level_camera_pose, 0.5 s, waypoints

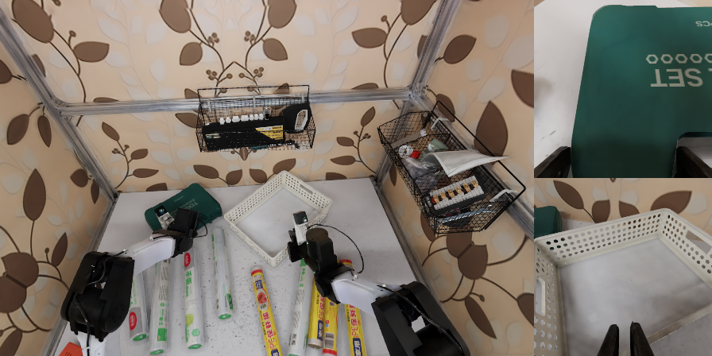R 66 744 477, -36 41 84, 92 3 38, 12. L -353 817 524, -48 67 56, 76 0 65, 85. Camera 869, -2 72 70, 100 2 0
R516686369464541584592503538012 L412704381452567556576500565085

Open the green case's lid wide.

R481681382451543576584501554012 L409689383472591531576501565069
